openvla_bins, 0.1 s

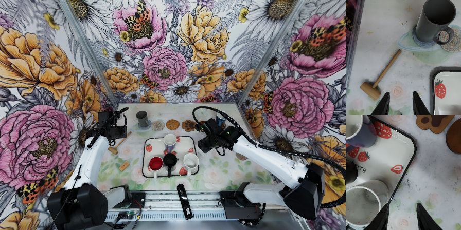R 171 174 689, -20 37 91, 85 -40 35, 40. L -305 102 717, -5 11 99, 100 -7 6, 31. Camera 794, 0 -65 -76

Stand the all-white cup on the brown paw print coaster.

123 133 125 128 126 125 109 128 128 128 128 128 128 89
